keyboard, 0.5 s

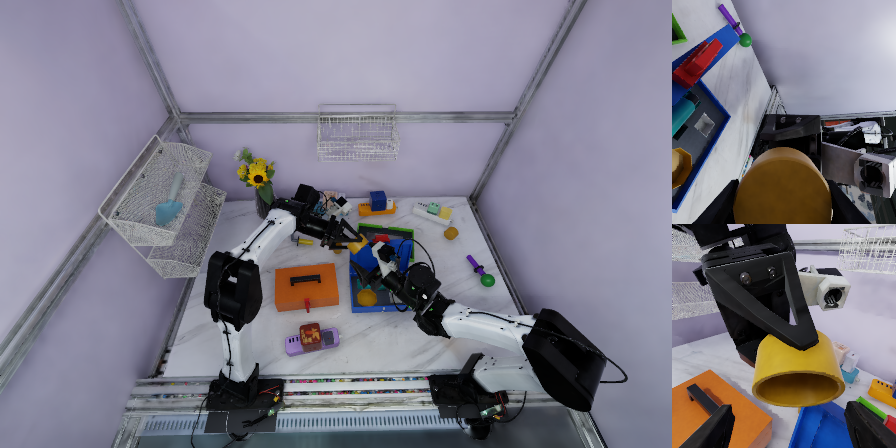R 78 645 427, -68 1 73, 73 -10 68, 77. L 53 622 456, 94 26 -24, 18 -93 -31, 55. Camera 874, 0 77 64, 100 0 0

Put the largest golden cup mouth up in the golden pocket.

R> a3 w4 L> x15
